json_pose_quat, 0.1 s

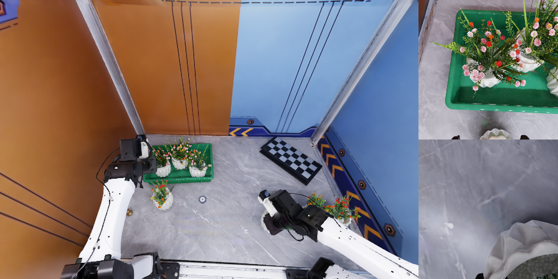R 185 -145 98, 26 26 -93, 48 -87 -10, 11. L 347 355 258, 65 9 -75, 14 -99 1, 43. Camera -65 74 852, 68 4 -73, 4 -100 -1
{"right": {"position": [0.185, -0.145, 0.098], "rotation": [0.095, -0.953, -0.237, -0.162], "gripper": 0.011}, "left": {"position": [0.347, 0.355, 0.258], "rotation": [0.021, -0.934, -0.068, -0.351], "gripper": 0.043}}

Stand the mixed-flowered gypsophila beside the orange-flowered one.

{"right": {"position": [0.206, -0.173, 0.105], "rotation": [0.104, -0.943, -0.249, -0.197], "gripper": 0.000}, "left": {"position": [0.346, 0.355, 0.258], "gripper": 0.044}}
